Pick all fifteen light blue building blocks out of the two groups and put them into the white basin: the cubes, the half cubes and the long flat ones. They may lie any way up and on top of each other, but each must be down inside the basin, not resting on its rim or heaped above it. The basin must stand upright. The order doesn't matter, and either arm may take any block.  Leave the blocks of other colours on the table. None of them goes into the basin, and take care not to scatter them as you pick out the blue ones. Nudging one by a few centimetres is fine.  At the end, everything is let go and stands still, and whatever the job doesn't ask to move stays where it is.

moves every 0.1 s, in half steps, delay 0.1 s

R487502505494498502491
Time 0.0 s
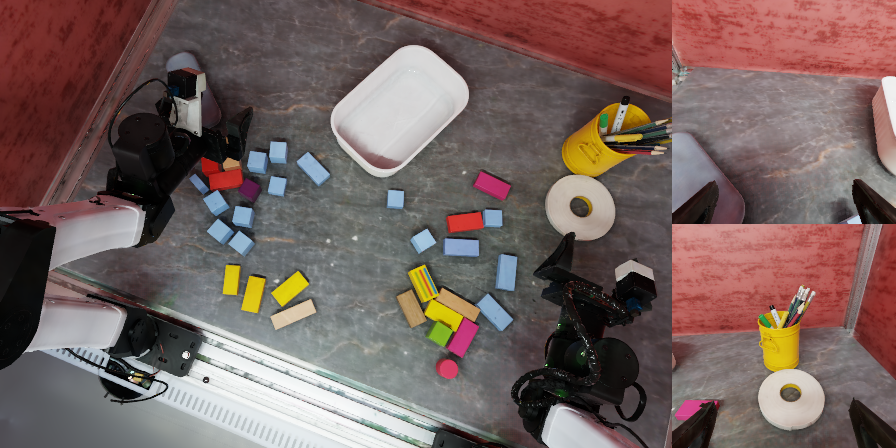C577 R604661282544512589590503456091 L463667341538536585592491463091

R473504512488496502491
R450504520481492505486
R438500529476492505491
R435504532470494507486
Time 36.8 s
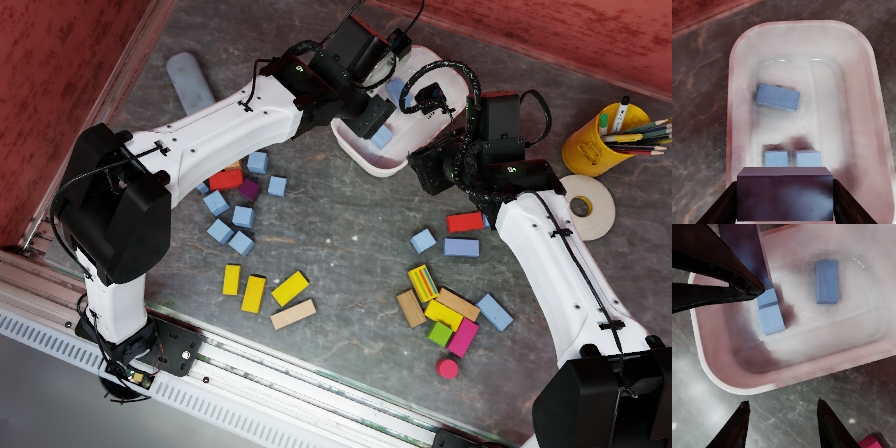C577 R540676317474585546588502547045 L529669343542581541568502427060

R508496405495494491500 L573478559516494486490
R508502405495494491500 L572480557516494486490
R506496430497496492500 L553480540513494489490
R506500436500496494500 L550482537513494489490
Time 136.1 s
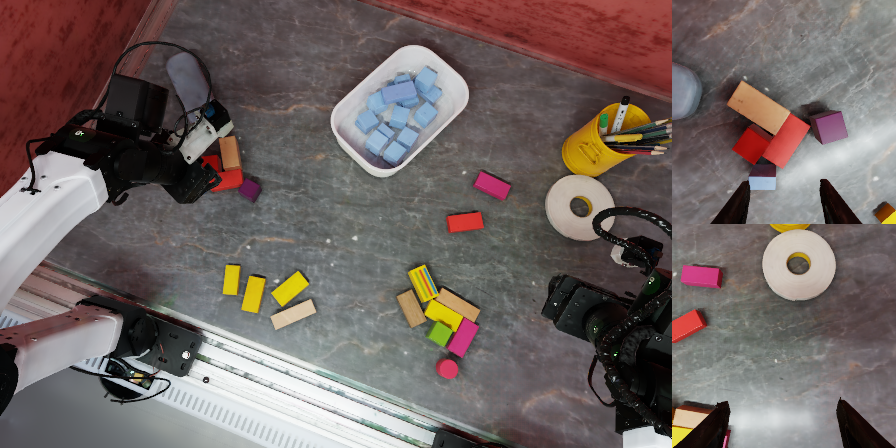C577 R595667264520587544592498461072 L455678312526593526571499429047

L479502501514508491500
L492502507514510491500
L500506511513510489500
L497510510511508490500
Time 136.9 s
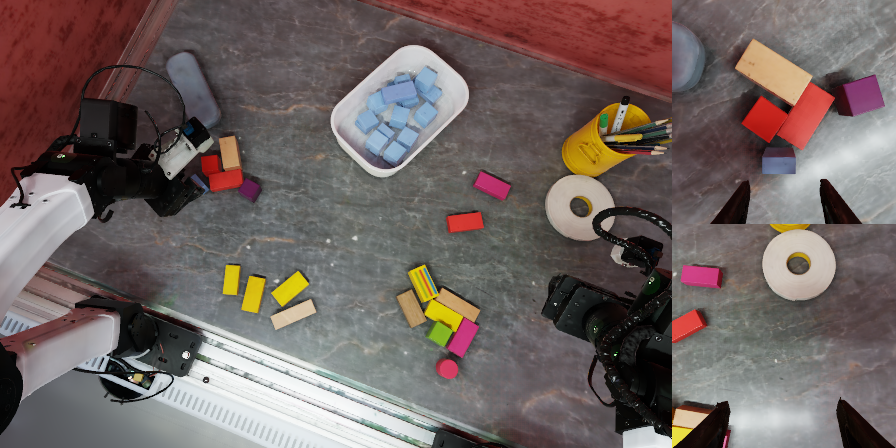C577 R595667264520587544592498461072 L448684310528592529569502428047

L501506508507504491500
L501506508505504492500
L505502509505504492500
L508498510505504492500
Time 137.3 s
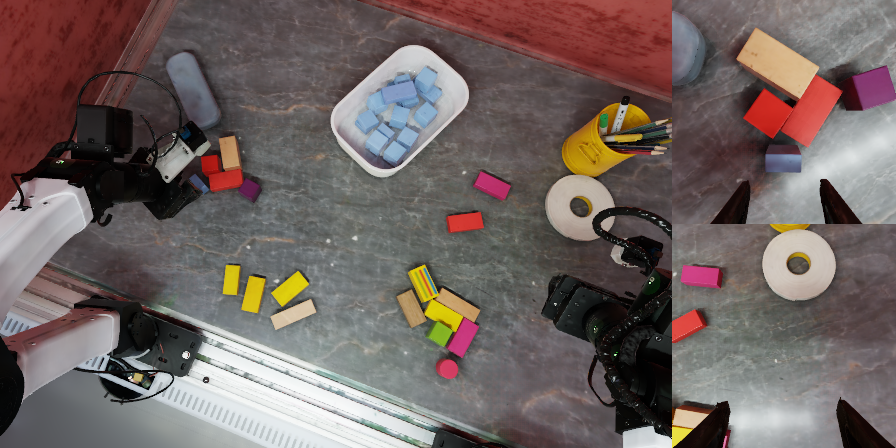C577 R595667264520587544592498461072 L446685310528591530569502428047

L510496509504504492500
L509496507504504492500
L509496507504504492500
L509496507504504492500
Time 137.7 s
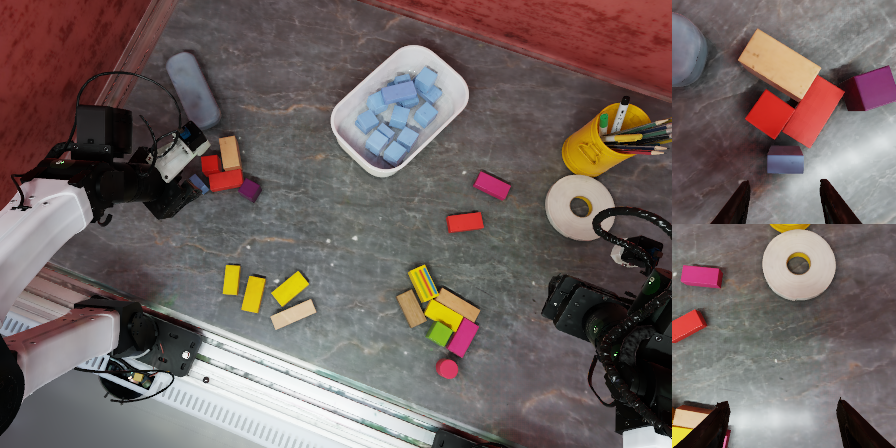C577 R595667264520587544592498461072 L447685310529591531569503427047

L508498505502504493500
L508498504
L505498502
L503498501
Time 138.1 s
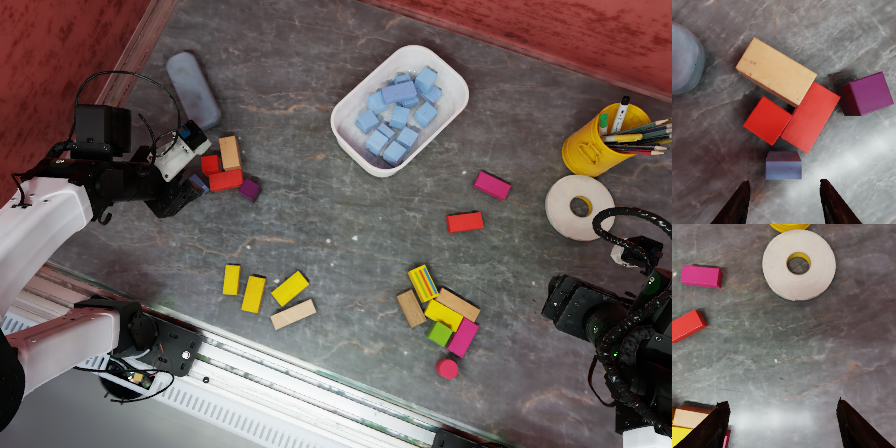C577 R595667264520587544592498461072 L448685311532590530568501426047

L501498502
hold
hold
L503520508
L507540514
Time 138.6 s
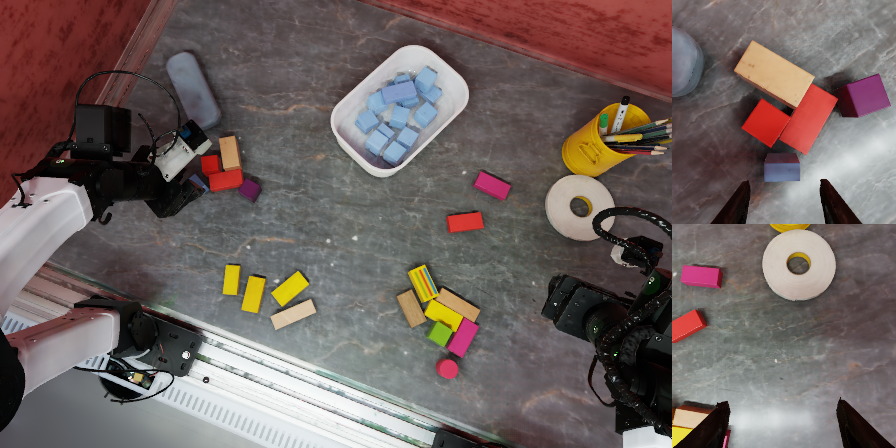C577 R595667264520587544592498461072 L448685311532590531567501426047

L507544512
L505536507
L505514507
L505504507
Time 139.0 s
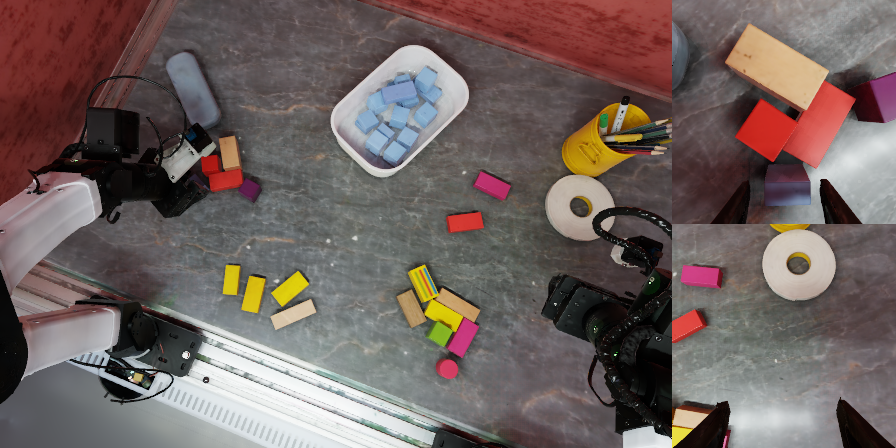C577 R595667264520587544592498461072 L448691313532590530567501426047

L503504501
L503506497
L502506495
L502506493
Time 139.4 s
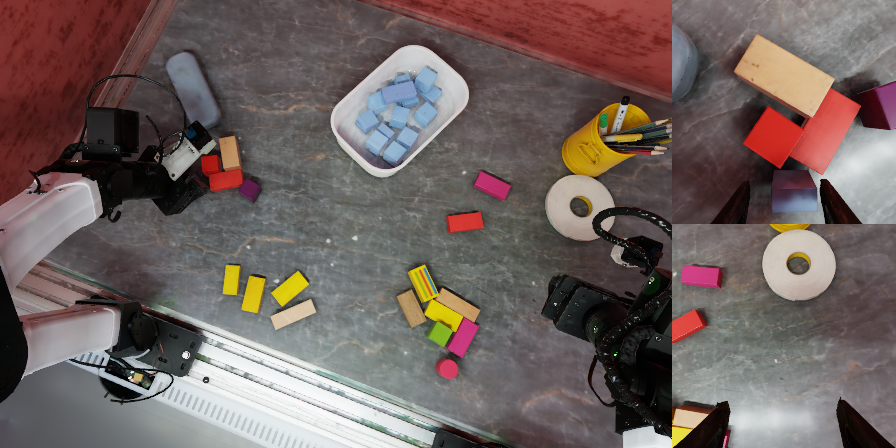C577 R595667264520587544592498461072 L448691314532589532567502426047

L502506493498498501472
L501506496499498503472
L499502498499498503485
L497502499499498503491
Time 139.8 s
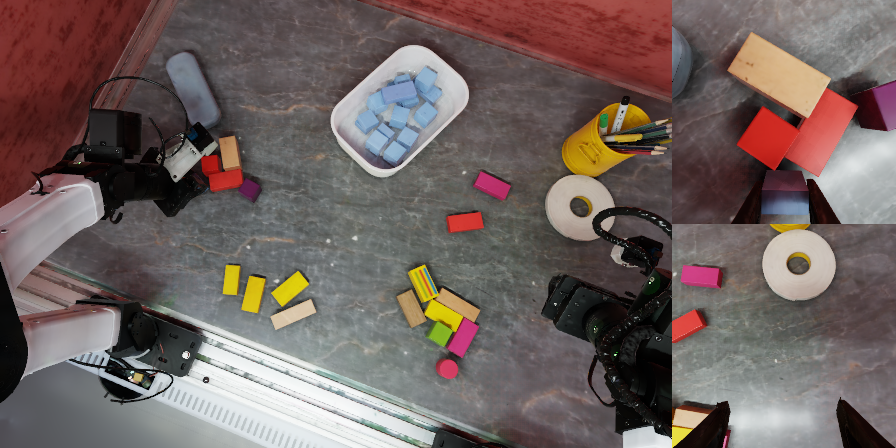C577 R595667264520587544592498461072 L449691313533589531568501426028

L497502497499498503491
L497502497499500503491
L497478499
L498454501
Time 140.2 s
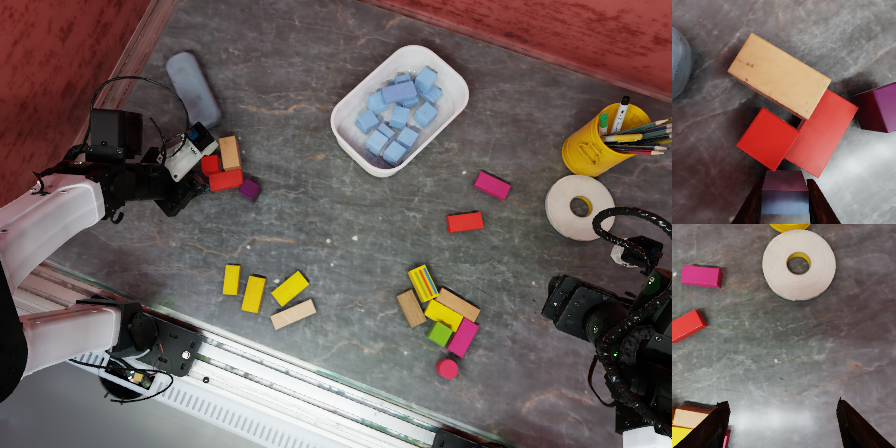C577 R595667264520587544592498461072 L449691313532589531568501427028

L501428502
L508404510
L524406514504500501490
L540418511499498504490
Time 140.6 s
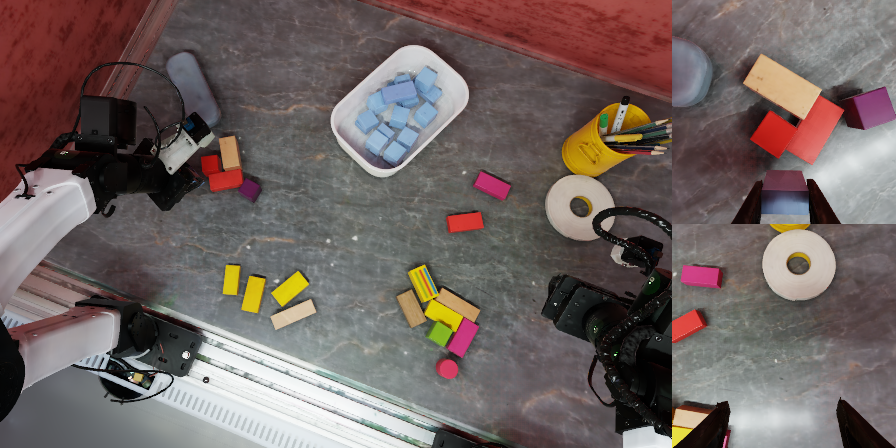C577 R595667264520587544592498461072 L450680315531590532568503427028

L557440511496498508490
L564450519496494508490
L565462527497490510490
L564472530497488510490
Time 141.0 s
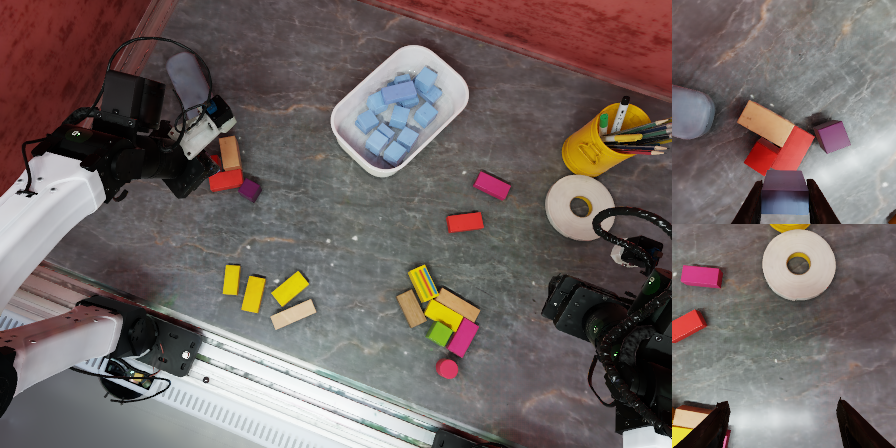C577 R595667264520587544592498461072 L461673316528591530565505424028

L566476533500488511490
L566476535502488510490
L569476538502488510490
L569476538502488510490
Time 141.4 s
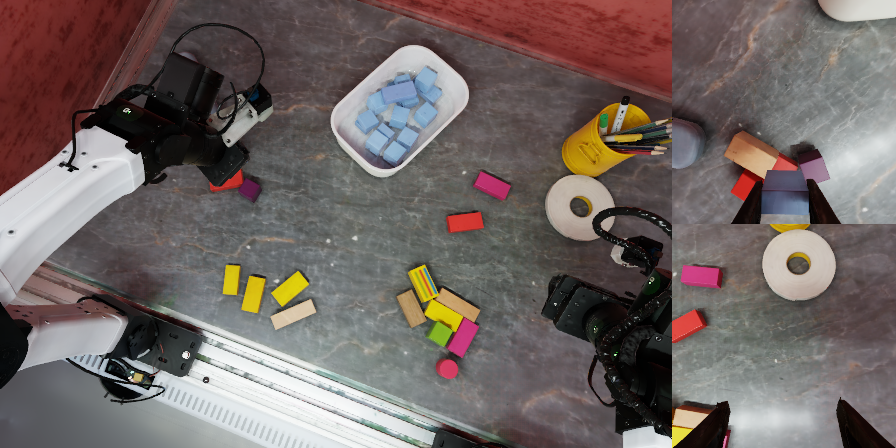C577 R595667264520587544592498461072 L474672320521593529566508425028

L569476538502488512490
L569478537502490512490
L568480535502490512490
L567482533502490512490
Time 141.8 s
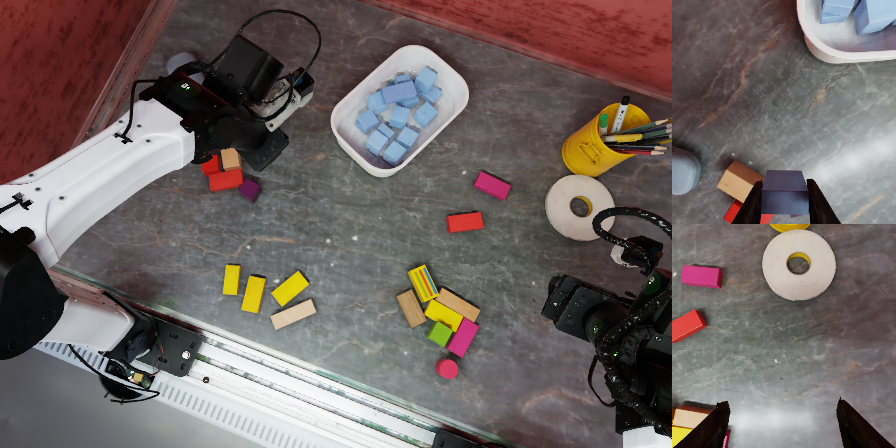C577 R595667264520587544592498461072 L487670325516594530566512426028

L569484532502490512490
L569486530500492513490
L567490531500492513490
L564496530500492513490
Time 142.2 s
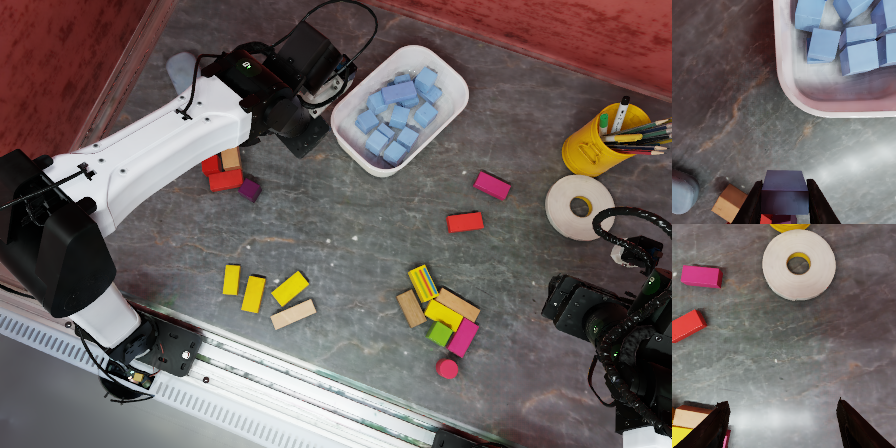C577 R595667264520587544592498461072 L501669330510595531567516427028

L537498519500492511490
L533500515500492511490
L529500515500494511490
L537500520502494510490
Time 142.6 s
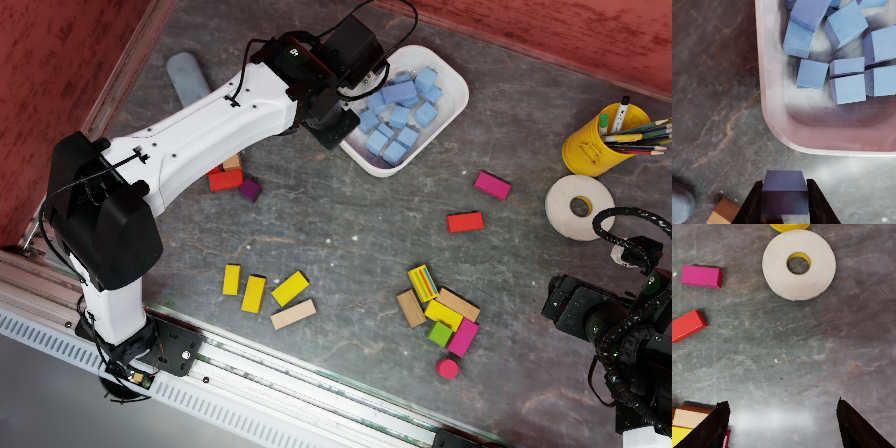C577 R595667264520587544592498461072 L509669333505595531568519429028

L526502512501496508490
L515502507499496509490
L512500509498496507490
L516498513500496506490
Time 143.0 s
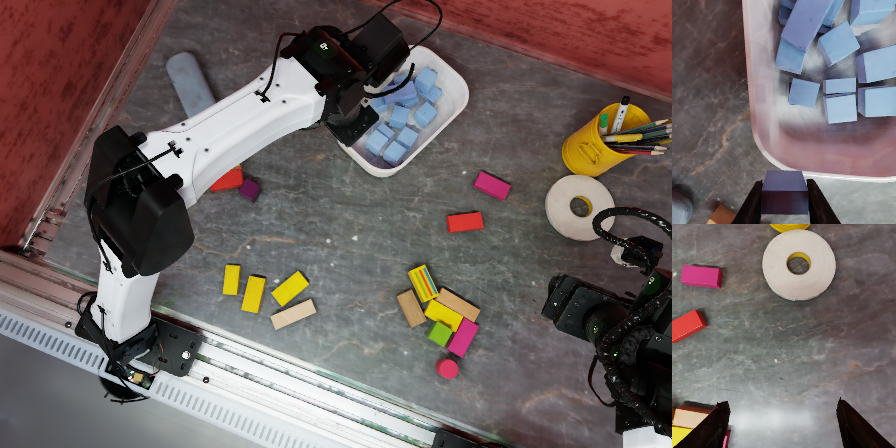C577 R595667264520587544592498461072 L514670335502595530568521429028

L517500511500498506490
L514502508500498506490
L514502508
L512500509
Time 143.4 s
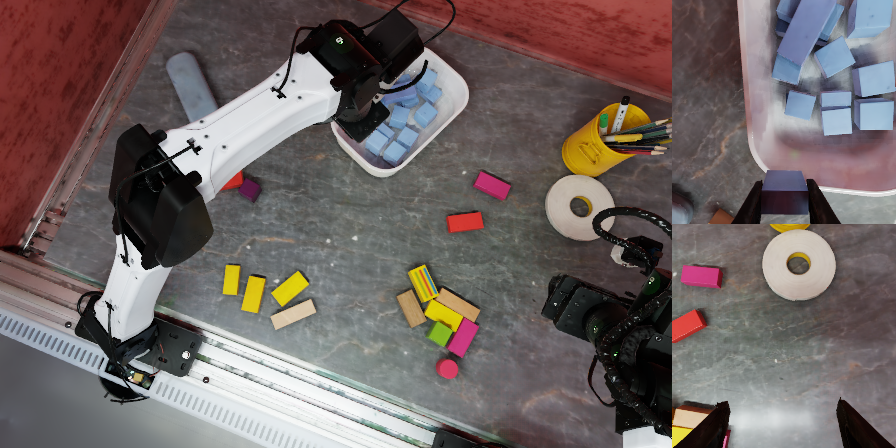C577 R595667264520587544592498461072 L517671336501595530567522429028

L512500509
L507500506
L501500504
L498500505
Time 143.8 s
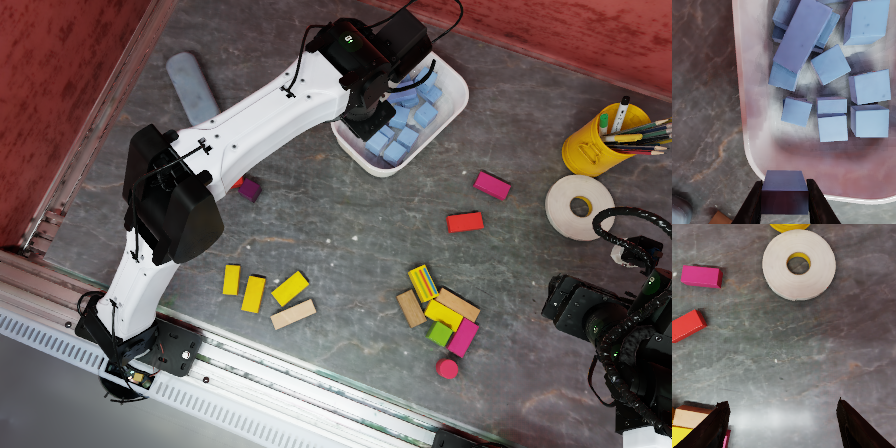C577 R595667264520587544592498461072 L518671336500595530568522430028

L498498507
L498498507
L500498506
hold
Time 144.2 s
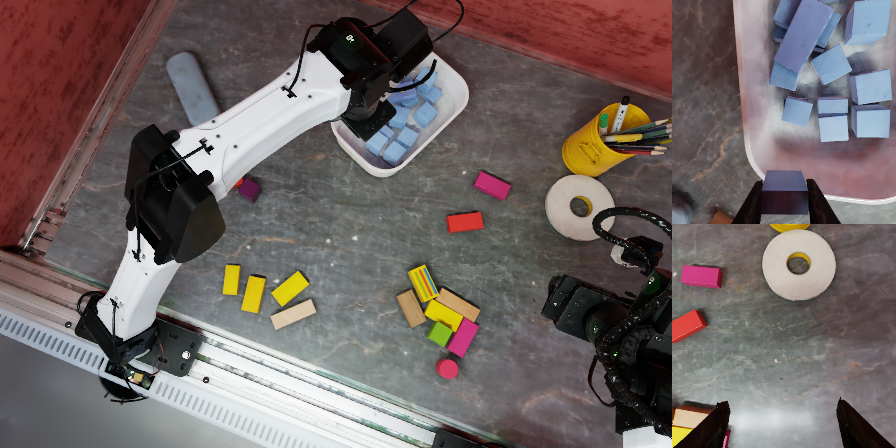C577 R595667264520587544592498461072 L518671337500595530568522430028

hold
hold
hold
hold
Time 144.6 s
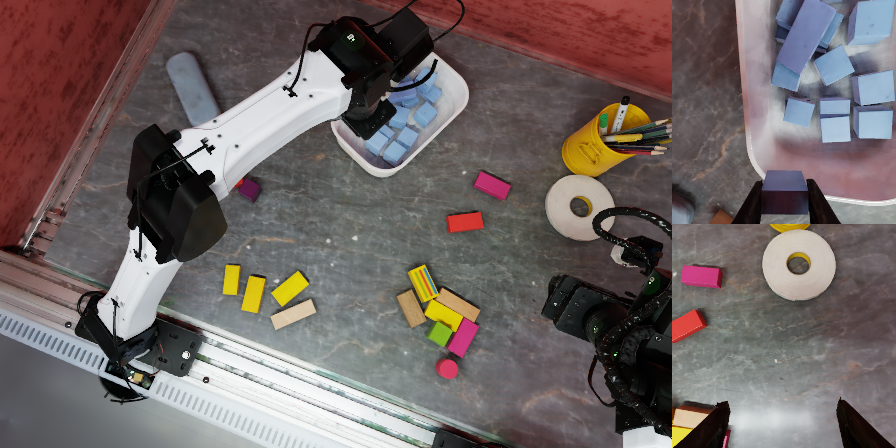C577 R595667264520587544592498461073 L518671337499595531568523430028

hold
L507528502501500502490
L511558502
L514580503
L513592500
L513568502
L512542504
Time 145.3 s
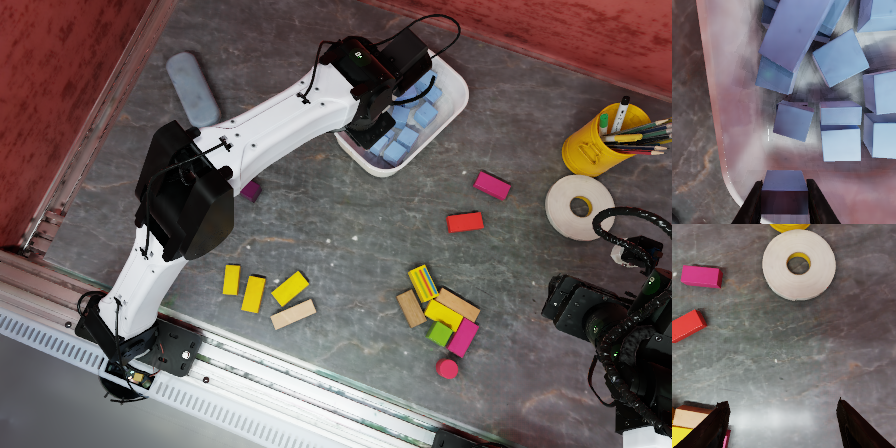C577 R595667264520587544592498461073 L519684336496596529567524430028

L511516507504500494490
L508508504
L504504501
L501506497
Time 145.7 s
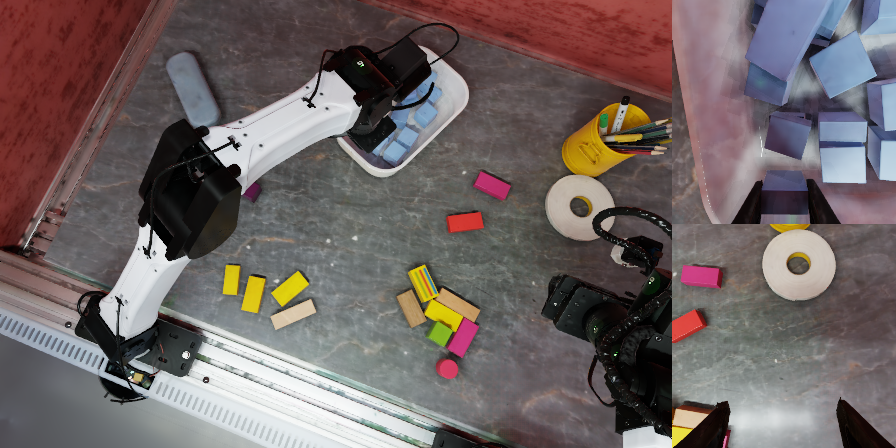C577 R595667264520587544592498461073 L520685338498595531568524430028

L499506496
L499506496
L499502496500500500514
L502496499502500499514
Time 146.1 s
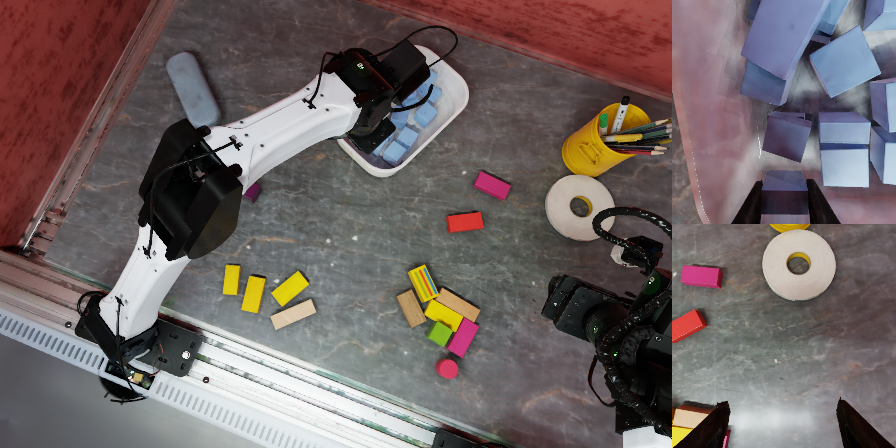C577 R595667264520587544592498461073 L520687337498595530568524430031

L502494499502500499511
L502494499
L500494500
L500494500
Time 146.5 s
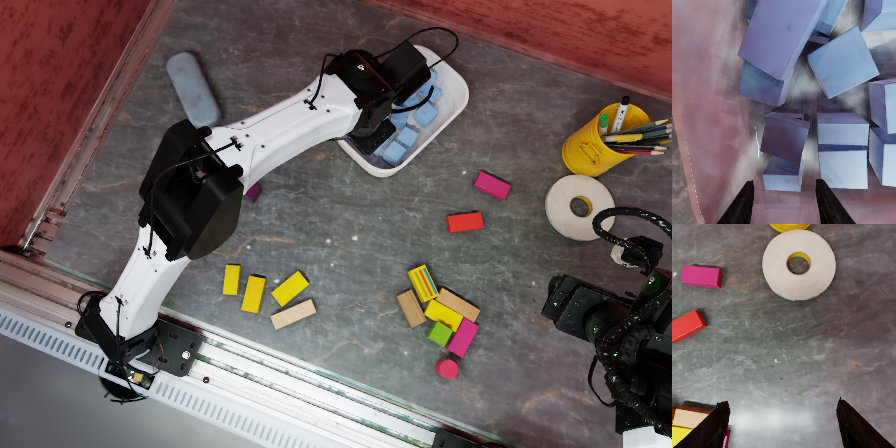C577 R595667264520587544592498461073 L520687337498595530568524430041

L507458508
L514422516
L507402512502500495500
L484420497499498496500
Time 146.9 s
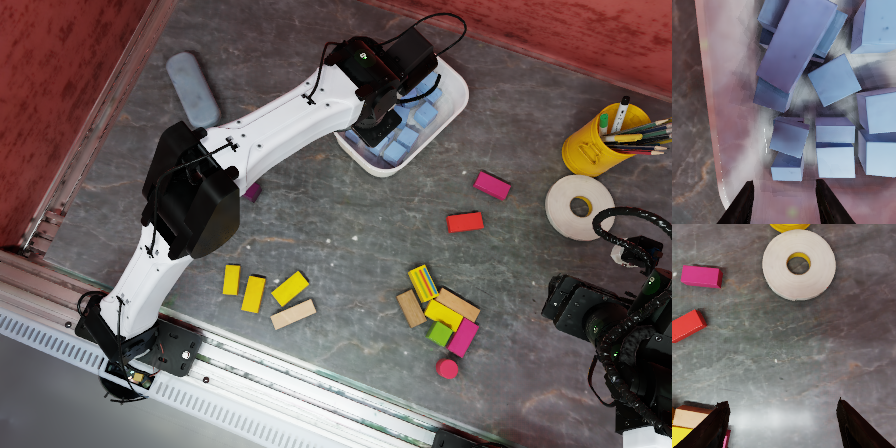C577 R595667264520587544592498461073 L525674341503594535569523432041

L444460476493496498500
L430458472495494491500
L428442477503494478510
L438428495510492464510
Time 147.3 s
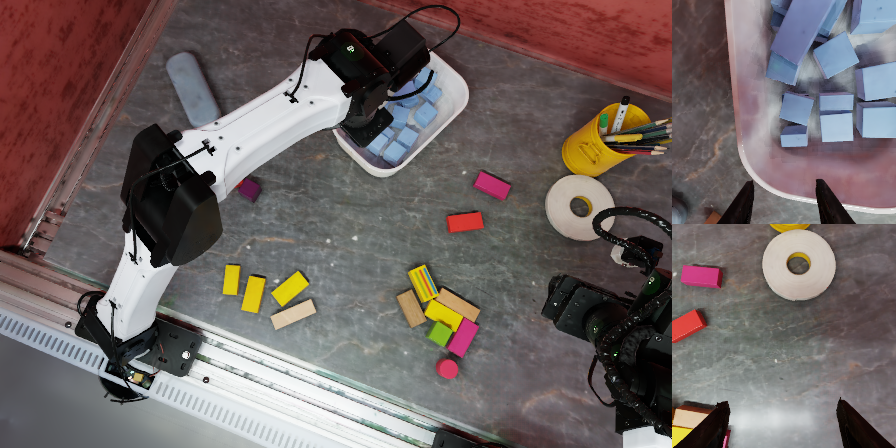C577 R595667264520587544592498461073 L514673334499595530569522431046

L444436499513492461515
L451452499513494461510
L456470495512496464515
L464476496511498466510
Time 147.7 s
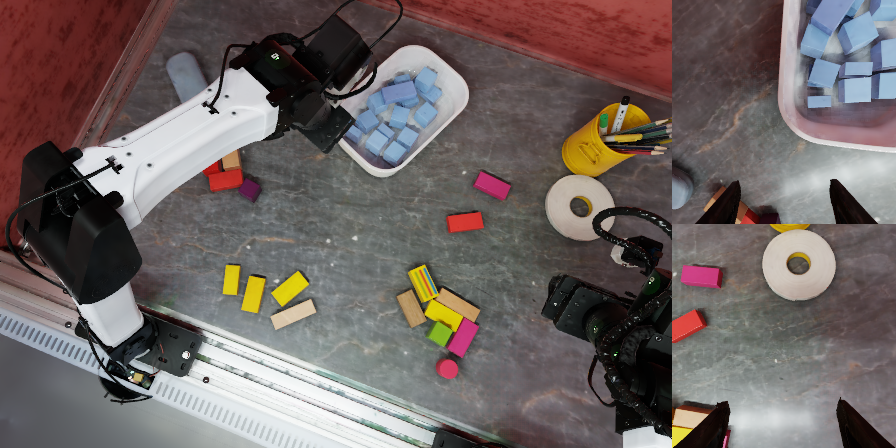C577 R595667264520587544592498461073 L501666331510593534576515437065

L475476501512498468506
L495472508510500475500
L496474508509502478500
L496476506508502480500
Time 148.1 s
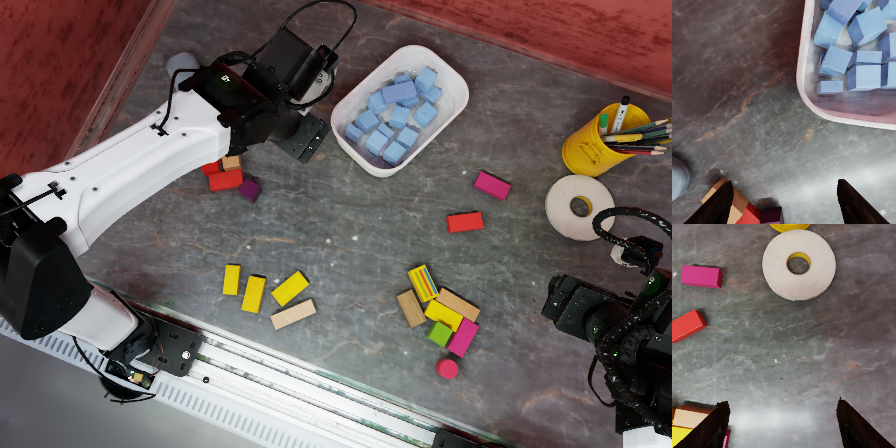C577 R595667264520587544592498461073 L496665330518591538579510439070

L487482500506502483500
L488478502506502483500
L493478505507502485500
L495478504507502485500
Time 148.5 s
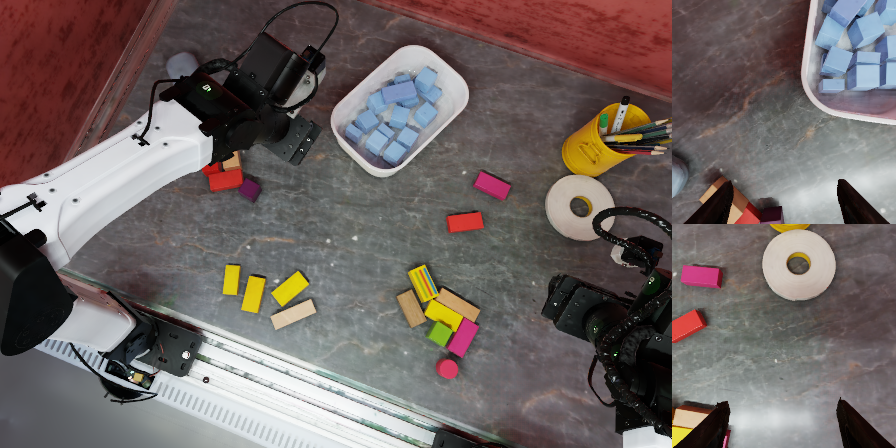C577 R595667264520587544592498461073 L492665329521590539580507441070

L492480503507504485500
L492480503505504485500
L498480505506504487500
L505480509505504490500
